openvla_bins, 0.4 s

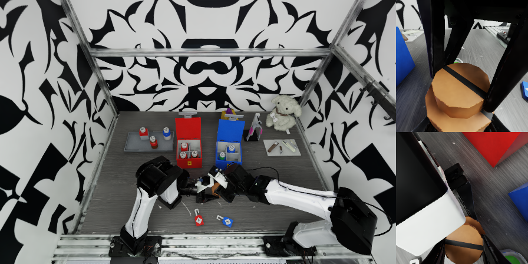R 94 245 848, -48 24 85, 57 -65 50, 41. L 83 277 892, 98 14 16, -1 78 -63, 47. Camera 892, 1 -63 -78

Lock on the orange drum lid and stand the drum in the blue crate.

129 128 128 128 128 129 85 129 129 127 127 129 129 181
